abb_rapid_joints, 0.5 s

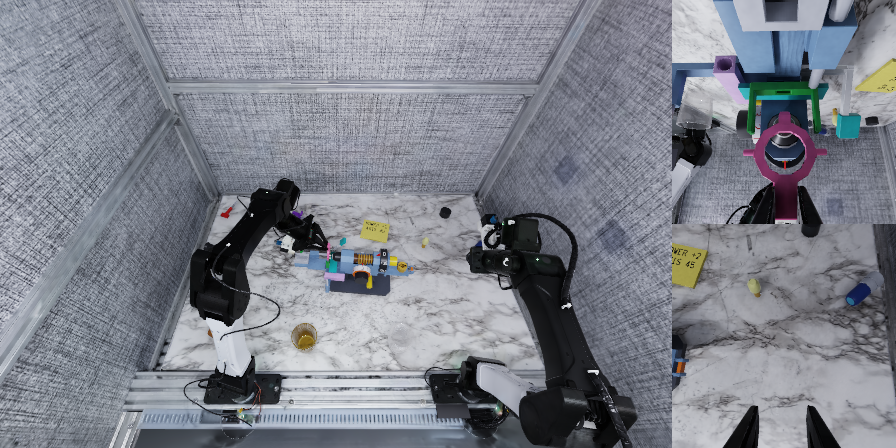R joints -9 63 62 -53 -5 -7, 285 -334 217, 60 0 -80, -1 -100 0, 30. L joints -15 109 98 -69 45 -104, 345 90 191, -6 -71 -70, 100 -9 0, 15. Camera -132 55 878, 63 0 -78, 0 -100 0
T_ROB_R: MoveAbsJ [-8.9,63.0,62.0,-53.0,-5.4,-6.5], vmax, fine, tool0;
T_ROB_R: g_MoveTo 29.7;
T_ROB_L: MoveAbsJ [-14.7,109.2,97.8,-68.8,44.5,-104.2], vmax, fine, tool0;
T_ROB_L: g_MoveTo 14.8;

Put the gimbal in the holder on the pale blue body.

T_ROB_L: MoveAbsJ [-14.7,109.2,96.5,-67.9,44.4,-104.1], vmax, fine, tool0;
T_ROB_L: g_MoveTo 0.0;
